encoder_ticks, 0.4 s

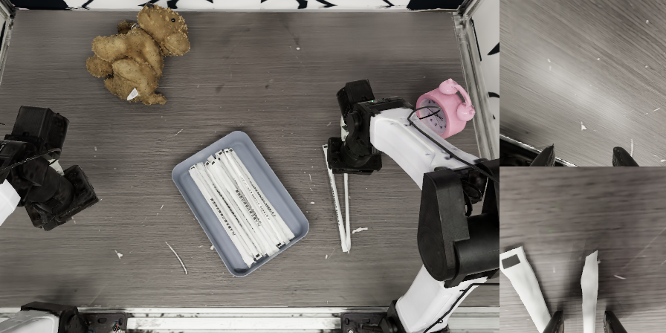R joints 12 111 70 -50 -1 14, 329 -237 13, -3 0 -100, -4 -100 0, 27. L joints -5 79 61 -70 -1 -39, 216 282 121, -2 0 -100, 55 -84 -1, 40. Camera 52 -29 843, 32 0 -95, 0 -100 0
2184,3315,2850,1479,2039,2208,27,1991,2943,2739,1247,2041,1610,40

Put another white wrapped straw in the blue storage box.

2181,3312,2845,1483,2038,2207,6,1991,2943,2739,1247,2041,1610,40
